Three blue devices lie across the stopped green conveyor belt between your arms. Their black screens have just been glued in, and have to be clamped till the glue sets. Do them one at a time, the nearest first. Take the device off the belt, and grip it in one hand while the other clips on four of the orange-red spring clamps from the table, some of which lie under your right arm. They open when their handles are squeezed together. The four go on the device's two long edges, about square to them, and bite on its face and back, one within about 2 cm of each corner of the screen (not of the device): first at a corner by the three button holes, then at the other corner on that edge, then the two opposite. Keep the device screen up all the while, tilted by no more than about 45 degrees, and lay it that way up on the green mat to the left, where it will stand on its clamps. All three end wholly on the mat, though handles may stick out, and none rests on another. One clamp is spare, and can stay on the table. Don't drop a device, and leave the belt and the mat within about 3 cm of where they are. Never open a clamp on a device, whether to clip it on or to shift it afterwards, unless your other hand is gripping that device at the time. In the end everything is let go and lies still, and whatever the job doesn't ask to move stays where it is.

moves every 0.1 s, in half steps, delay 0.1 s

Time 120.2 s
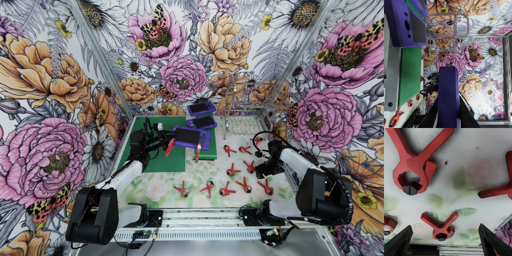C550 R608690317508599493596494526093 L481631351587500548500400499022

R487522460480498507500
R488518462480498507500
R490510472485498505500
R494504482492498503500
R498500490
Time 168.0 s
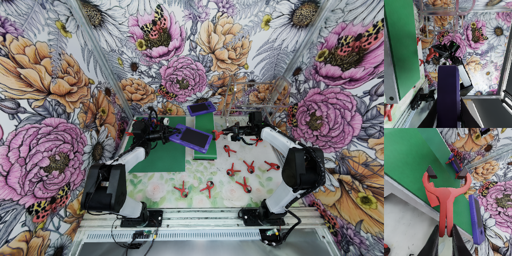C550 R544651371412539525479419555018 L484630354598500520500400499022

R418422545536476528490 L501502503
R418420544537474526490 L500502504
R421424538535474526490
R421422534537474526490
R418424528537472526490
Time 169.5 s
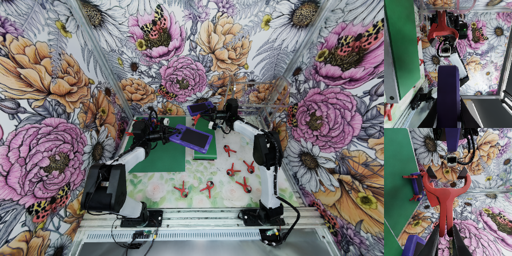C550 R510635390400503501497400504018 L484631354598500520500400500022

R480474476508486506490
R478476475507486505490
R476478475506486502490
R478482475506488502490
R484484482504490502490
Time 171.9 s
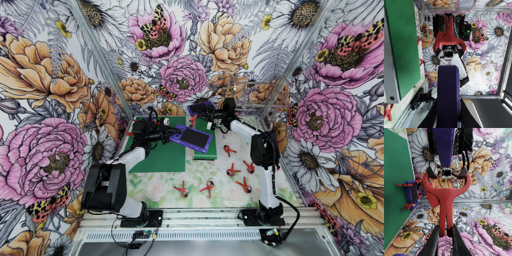C550 R505631385400500491500400499018 L484631354598500520500400500022

R467502464504486500490
R478502475503490499490
R484502480502492501490
R488502482502492501490
R486504481502492501490
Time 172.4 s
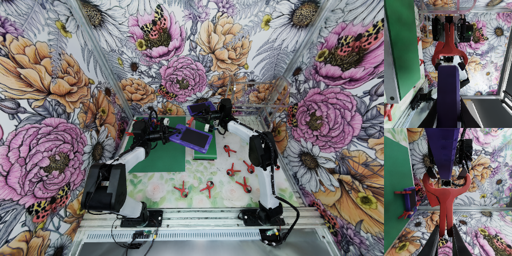C550 R500631380401500485501400497018 L484631354598500520500400500022

R487506484500494500490
R487506484498494499490
R487506484498494499490
R487508484496494498490
R489508485498494499490
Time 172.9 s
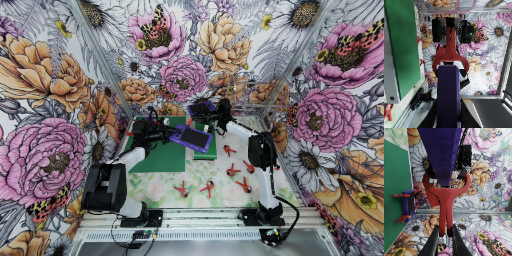C550 R498630378402499481501400496018 L484631354598500520500400500022

R490508487
R493508491
R494508493
R496510494
R496510494
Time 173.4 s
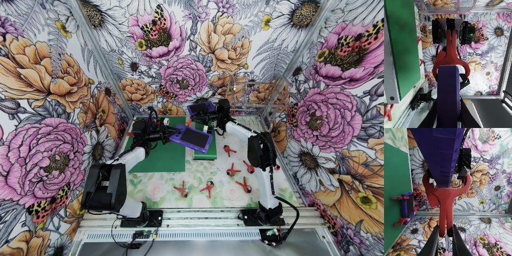C550 R497630376402499479502400496018 L484631354598500520500400500022

R498510495
R498510495
R498510495
R497510497
R499506497
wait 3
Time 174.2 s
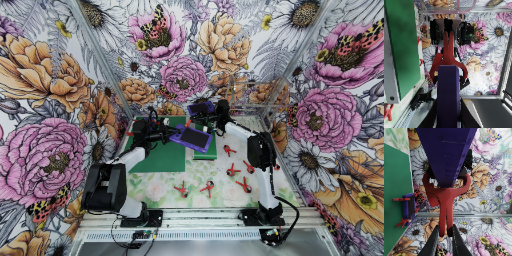C550 R496631376402500479501400497018 L484631354598500520500400500022

R500498500498500499540
R500498500498498499540
R500498500498498499535
R500498500500500500507
hold
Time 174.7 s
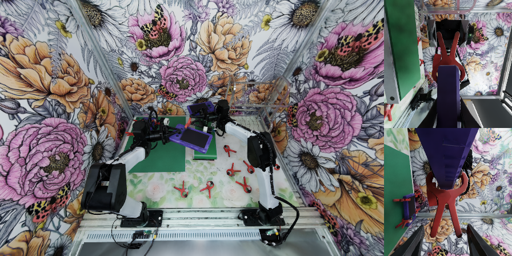C550 R496632375402500478501400497059 L484631354598500520500400500022

R498498499
R508498521
R520498545
R513502556487506495500
R505512554470514489500
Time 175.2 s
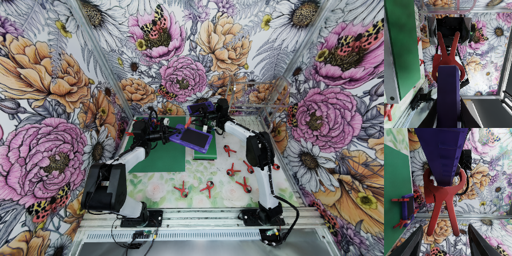C550 R496631378403500477501400496062 L484631354598500520500400500022

R502520546456520486500
R496522544450524485500
R497524542448528484531
R501526539446528484531
R509522530446528484516
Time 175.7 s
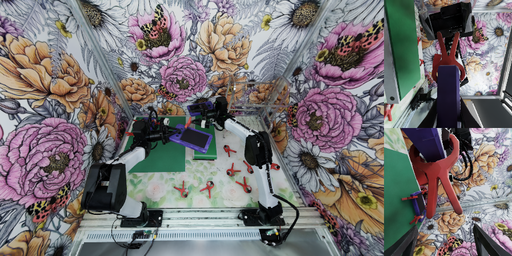C550 R496633384401503486494403522084 L484631354598500520500400500022

R516518518445526486500
R530512500445524487500
R542498483447522491500
R558476466452522495500
R573462457455522498500
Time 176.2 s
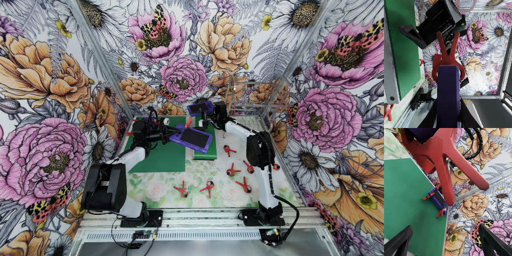C550 R498644384401511497489420558092 L484631354598500520500400500022

R583462453461520501500
R581466452468518504500
R572472452473514506500
R566478447475512507500
R564478442478512506500
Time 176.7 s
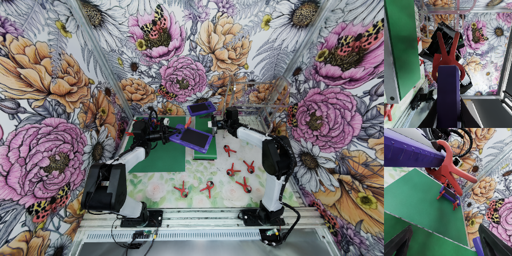C550 R511644375401514504495439579092 L484631354598500520500400500022

R565478434480510507500
R552470450488508508500
R545472445488508508500
R543480440486508507500
R547488424481510505500
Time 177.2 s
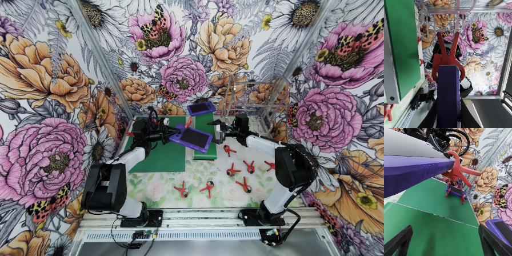C550 R522645363401514509503457590092 L484631354598500520500400500022

R539480443489508506500
R529480441490510504500
R520486432486512503500
R520496417478514500500
R515490443487512501500
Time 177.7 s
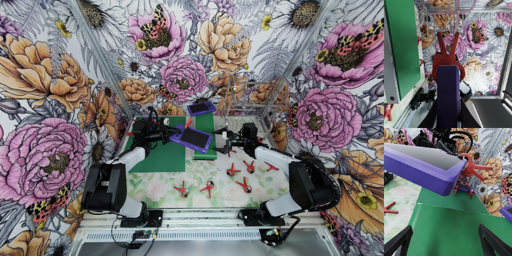C550 R528646348402515513509472596092 L484631354598500520500400500022

R501494446484514497500
R487506438478514495500
R480514420473516493500
R488506441481514494500
R484506450482516490500
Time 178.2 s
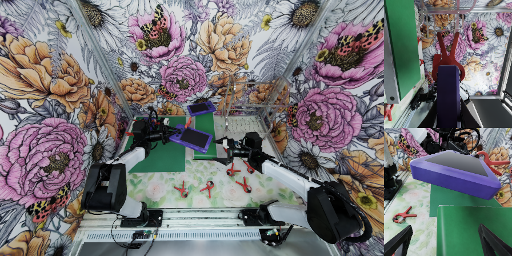C550 R527646333403519517514484598092 L484631354598500520500400500022

R478514449478518486500
R471522431474518485500
R481518448479518487500
R484520456477520484500
R480524455474524480500
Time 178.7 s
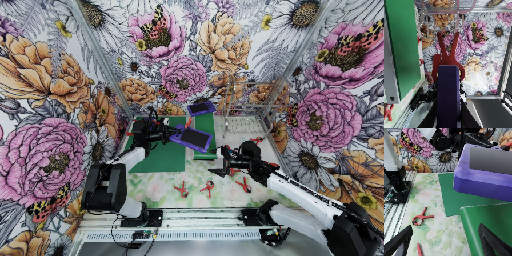C550 R520648320406529518517495598092 L484631354598500520500400500022

R473522445474522478500
R471516444474524474500
R471512455472530469500
R466510468474534465500
R466514479473536462500
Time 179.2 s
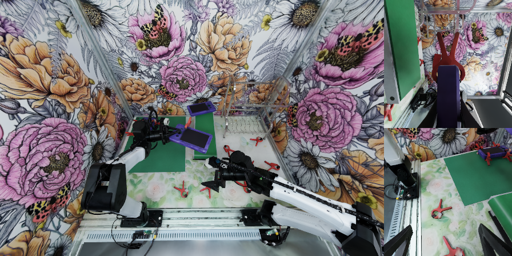C550 R512653304414549516523510597092 L484631354598500520500400500022

R467526497474538459500
R468530504475538457500
R462532512479536458500
R459532515480536461500
R456538521480534461500
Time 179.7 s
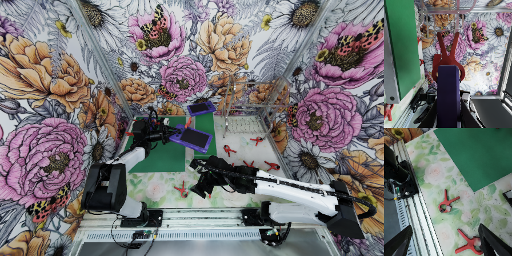C550 R502659300435574516543518589092 L484631354598500520500400500022

R456542522480534459500
R457548525480532459500
R458552523480530459500
R463558521480530459500
R465560520480530459500
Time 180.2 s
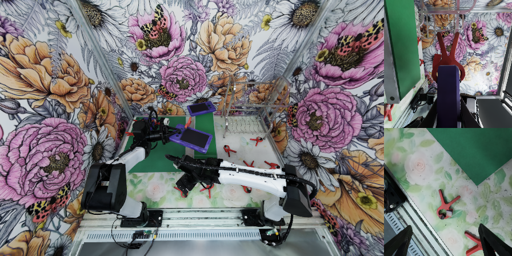C550 R489671304461591513563516576092 L484631354598500520500400500022

R472564514480530459500
R480562511480526459500
R496544505485520468500
R506536501488518471500
R512530498490516472500
